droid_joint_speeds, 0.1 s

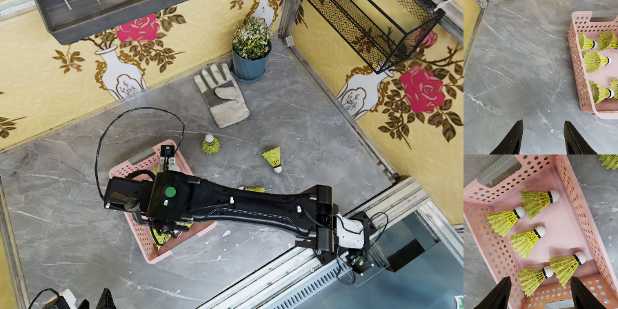R joints 54 131 133 -76 10 76, 321 81 162, 33 11 -94, -37 -90 -23, 62. L joints 1 24 36 -54 0 0, 185 303 173, 74 0 -67, 0 -100 0, 44. Camera 155 -3 754, 29 -17 -94, -48 -88 1

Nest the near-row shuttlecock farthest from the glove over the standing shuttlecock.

[-0.35, -0.49, -0.98, -0.18, -0.20, -1.68, 0.40, 0.00, 0.00, 0.00, 0.00, 0.00, 0.00, 0.51]
